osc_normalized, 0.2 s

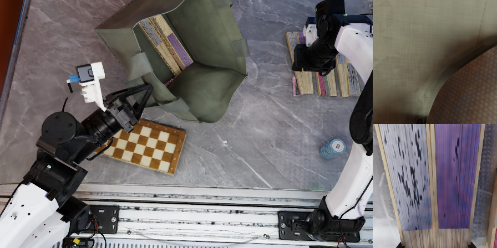R 443 -301 23, 16 1 -99, 0 -100 -1, 48. L 255 119 252, 71 -70 -2, -43 -46 77, 18. Camera -2 22 817, 31 2 -95, 3 -100 -1

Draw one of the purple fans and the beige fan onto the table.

[-0.005, -0.004, -0.014, -0.001, 0.012, 0.000, -0.28, 0.000, 0.000, 0.000, 0.000, 0.000, 0.000, 1.00]
